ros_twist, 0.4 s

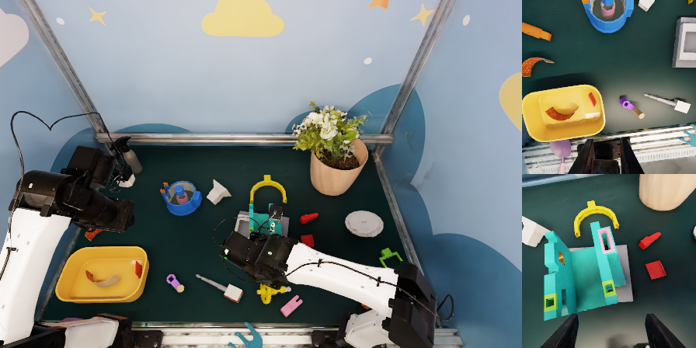R 231 -96 184, 71 -12 -70, -20 -98 -3, 65. L 226 267 297, 31 -4 -95, -13 -99 0, 25. Camera -117 -63 898, 63 0 -77, 0 -100 0

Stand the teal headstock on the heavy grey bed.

right_twist: {linear: {x: 0.022, y: -0.027, z: -0.038}, angular: {x: 0.27, y: 0.62, z: 0.02}}
right_gripper: {position: 0.032}
left_twist: {linear: {x: 0.000, y: 0.000, z: 0.000}, angular: {x: 0.00, y: 0.00, z: 0.00}}
left_gripper: {position: 0.026}
